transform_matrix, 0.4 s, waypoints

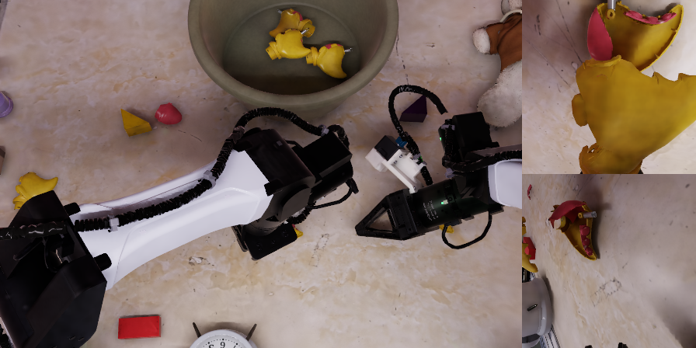R 244 -122 49, -13 81 -58, 33 -51 -79, 16. L 234 53 87, 12 22 -97, -86 -47 -22, 21. Camera -7 -1 850, 39 4 -92, 2 -100 -4
right matrix: 0.934 0.331 -0.133 0.244 0.296 -0.511 0.807 -0.122 0.199 -0.793 -0.576 0.049; gripper: 0.016
left matrix: 0.500 -0.857 0.124 0.234 -0.856 -0.466 0.224 0.053 -0.134 -0.218 -0.967 0.087; gripper: 0.021

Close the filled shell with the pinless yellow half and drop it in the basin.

right matrix: 0.934 0.330 -0.134 0.244 0.296 -0.510 0.808 -0.122 0.199 -0.794 -0.574 0.049
left matrix: 0.494 -0.868 0.048 0.244 -0.841 -0.463 0.280 0.040 -0.220 -0.179 -0.959 0.079; gripper: 0.011
